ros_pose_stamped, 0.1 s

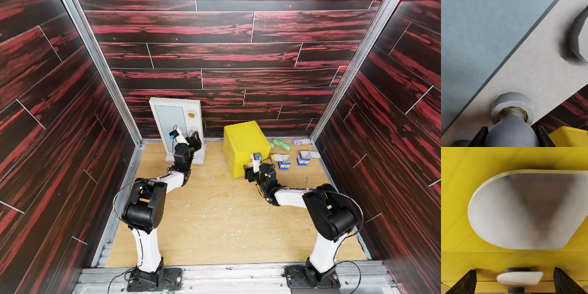R 466 -114 117, 90 23 -37, 25 -97 0, 68. L 567 184 238, 99 -13 0, -10 -76 65, 42. Camera -76 60 882, 66 -2 -75, -2 -100 1
right_pose: {position: {x: 0.4658, y: -0.1141, z: 0.1169}, orientation: {x: -0.820, y: -0.105, z: -0.558, w: 0.070}}
right_gripper: {position: 0.0680}
left_pose: {position: {x: 0.5667, y: 0.1839, z: 0.2379}, orientation: {x: 0.677, y: 0.201, z: 0.648, w: 0.285}}
left_gripper: {position: 0.0418}

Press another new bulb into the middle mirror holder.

right_pose: {position: {x: 0.4658, y: -0.1141, z: 0.1170}, orientation: {x: -0.820, y: -0.105, z: -0.558, w: 0.070}}
right_gripper: {position: 0.0676}
left_pose: {position: {x: 0.5692, y: 0.1836, z: 0.2388}, orientation: {x: 0.600, y: 0.374, z: 0.545, w: 0.450}}
left_gripper: {position: 0.0347}
